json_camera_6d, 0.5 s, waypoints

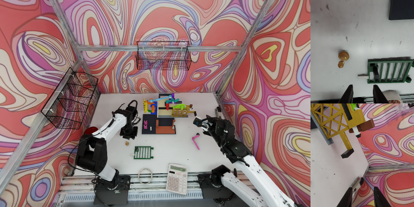R 302 90 747, -7 -47 88, 38 -83 -41, 29. L -158 226 837, 4 69 72, 100 0 -5, 27. Camera 890, 1 -64 -77
{"right": {"position": [0.302, 0.090, 0.747], "rotation": [-0.921, -0.312, -0.234, 0.384, -0.827, -0.410], "gripper": 0.029}, "left": {"position": [-0.158, 0.226, 0.837], "rotation": [0.037, -0.723, 0.690, 0.999, 0.000, -0.053], "gripper": 0.027}}

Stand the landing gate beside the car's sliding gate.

{"right": {"position": [0.331, 0.109, 0.749], "rotation": [-0.760, -0.618, -0.202, 0.648, -0.742, -0.169], "gripper": 0.029}, "left": {"position": [-0.127, 0.276, 0.844], "rotation": [0.012, -0.568, 0.823, 0.999, -0.019, -0.028], "gripper": 0.028}}
